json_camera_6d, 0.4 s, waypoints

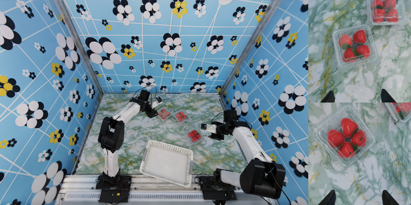R 374 197 840, -22 32 92, 21 -90 37, 60. L 3 69 940, 51 28 81, 50 67 -55, 60. Camera 900, 0 -64 -77
{"right": {"position": [0.374, 0.197, 0.840], "rotation": [-0.952, -0.278, -0.128, 0.214, -0.905, 0.368], "gripper": 0.060}, "left": {"position": [0.003, 0.069, 0.940], "rotation": [0.697, -0.689, -0.197, 0.504, 0.667, -0.549], "gripper": 0.060}}

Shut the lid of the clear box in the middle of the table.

{"right": {"position": [0.374, 0.197, 0.840], "rotation": [-0.951, -0.279, -0.131, 0.212, -0.902, 0.377], "gripper": 0.060}, "left": {"position": [0.003, 0.071, 0.942], "rotation": [0.699, -0.689, -0.193, 0.504, 0.666, -0.551], "gripper": 0.060}}
